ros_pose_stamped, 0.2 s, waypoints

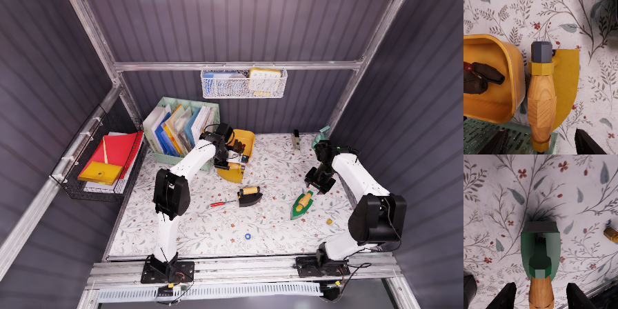R 275 -314 142, -1 0 -100, -72 -69 1, 42. L 434 57 145, 27 -26 -93, -90 26 -34, 59. Camera -118 57 883, 63 -2 -78, -4 -100 0
right_pose: {position: {x: 0.2749, y: -0.3142, z: 0.1420}, orientation: {x: 0.920, y: -0.391, z: -0.007, w: 0.002}}
right_gripper: {position: 0.0425}
left_pose: {position: {x: 0.4343, y: 0.0574, z: 0.1447}, orientation: {x: -0.578, y: 0.793, z: -0.187, w: 0.035}}
left_gripper: {position: 0.0594}

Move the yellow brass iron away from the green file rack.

right_pose: {position: {x: 0.2755, y: -0.3140, z: 0.1413}, orientation: {x: 0.920, y: -0.391, z: -0.004, w: 0.001}}
right_gripper: {position: 0.0436}
left_pose: {position: {x: 0.4444, y: 0.0469, z: 0.1310}, orientation: {x: -0.576, y: 0.795, z: -0.188, w: 0.034}}
left_gripper: {position: 0.0596}
